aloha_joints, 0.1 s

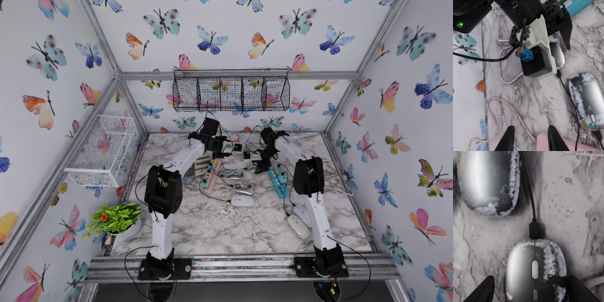R joints 16 148 132 -70 -23 -78, 469 -97 25, -6 41 -91, 100 9 -2, 71. L joints -21 120 105 -38 28 79, 468 40 169, 32 -62 -71, -84 15 -51, 31. Camera -107 69 884, 63 -1 -78, -1 -100 0
[-0.372, 2.086, 1.824, -0.667, 0.481, 1.371, 0.33, 0.287, 2.590, 2.298, -1.219, -0.409, -1.358, 0.76]

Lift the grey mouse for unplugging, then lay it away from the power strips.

[-0.372, 2.086, 1.824, -0.667, 0.481, 1.371, 0.31, 0.288, 2.582, 2.274, -1.186, -0.402, -1.346, 0.75]
